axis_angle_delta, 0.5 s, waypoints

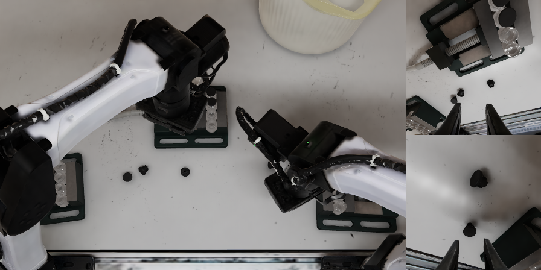R 146 -154 44, 0 -2 -100, 49 -87 1, 28. L 256 60 115, -4 3 -100, -43 -91 -1, 28. Camera -34 3 878, 33 1 -94, 0 -100 -1

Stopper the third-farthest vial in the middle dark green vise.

right position: -0.2 0.0 -0.4; rotation: 0.66 -0.67 -0.35 0.3; gripper: 2.8
left position: -7.6 9.3 -0.1; rotation: -0.29 -0.40 -0.87 6.2; gripper: 2.8
